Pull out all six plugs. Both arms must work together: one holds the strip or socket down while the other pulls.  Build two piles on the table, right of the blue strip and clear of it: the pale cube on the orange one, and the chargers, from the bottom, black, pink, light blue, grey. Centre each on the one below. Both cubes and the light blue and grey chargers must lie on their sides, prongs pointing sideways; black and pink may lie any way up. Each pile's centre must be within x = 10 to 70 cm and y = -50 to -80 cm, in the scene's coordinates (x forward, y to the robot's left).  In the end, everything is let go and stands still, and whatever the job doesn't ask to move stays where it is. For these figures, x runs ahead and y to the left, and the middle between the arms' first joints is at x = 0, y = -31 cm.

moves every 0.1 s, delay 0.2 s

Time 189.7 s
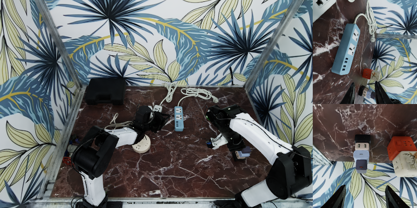C551 R598689338556582505492499600059 L519696380574540555531408525029

R495500497 L496494496
R495500497 L498495498
R496500498 L499498499
R497500498
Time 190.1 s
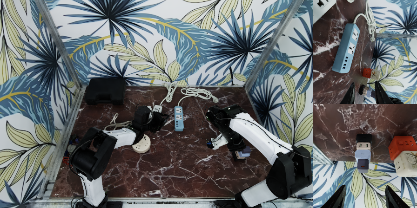C551 R598688338556583504493500600059 L518695379574539555531408523029

hold
hold
hold
hold
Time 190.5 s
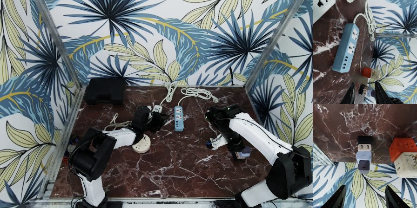C551 R597688337555583503493500600059 L518695379574539555532408523029

hold
hold
hold
hold
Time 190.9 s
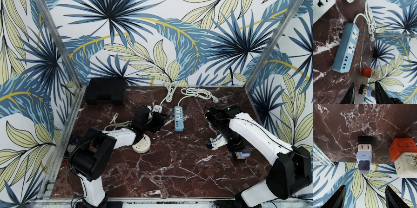C551 R597688337555583503493500600059 L518695379574539555532408523029

hold
hold
hold
hold
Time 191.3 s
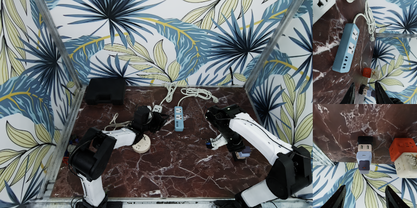C551 R597688337555583503493500600059 L518695379574539555532408523029

hold
hold
hold
hold
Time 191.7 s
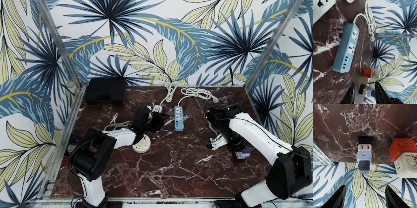C551 R597688337555583503493500600059 L518695379574539555532408523029

done
